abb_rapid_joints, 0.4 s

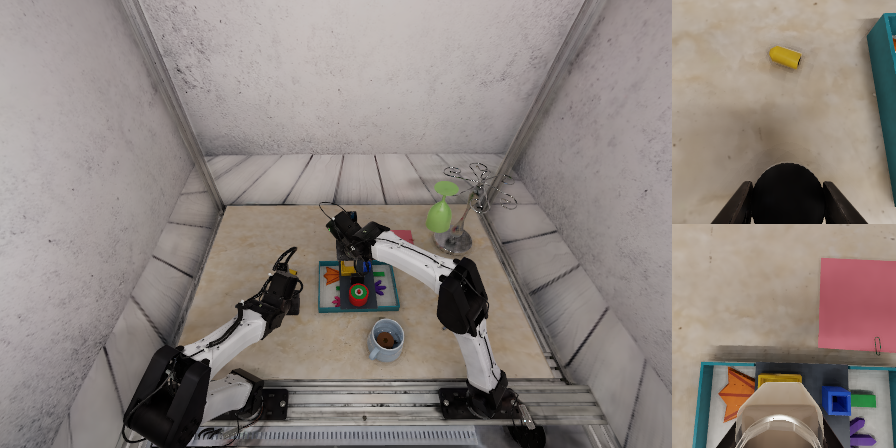R joints 46 123 110 -52 21 38, 409 24 141, 55 4 -83, 5 -100 -1, 40. L joints -24 67 28 -15 -15 -19, 281 231 65, 62 1 -78, 1 -100 -1, 43. Camera -144 76 886, 67 0 -74, 0 -100 0
T_ROB_R: MoveAbsJ [46.1,123.0,110.4,-51.5,20.5,37.7], vmax, fine, tool0;
T_ROB_R: g_MoveTo 39.8;
T_ROB_L: MoveAbsJ [-23.9,67.3,28.3,-14.8,-14.5,-19.0], vmax, fine, tool0;
T_ROB_L: g_MoveTo 42.9;

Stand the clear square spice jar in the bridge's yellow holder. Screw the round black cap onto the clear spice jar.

T_ROB_R: MoveAbsJ [47.5,123.4,109.4,-50.4,23.4,40.0], vmax, fine, tool0;
T_ROB_R: g_MoveTo 0.0;
T_ROB_L: g_MoveTo 0.0;
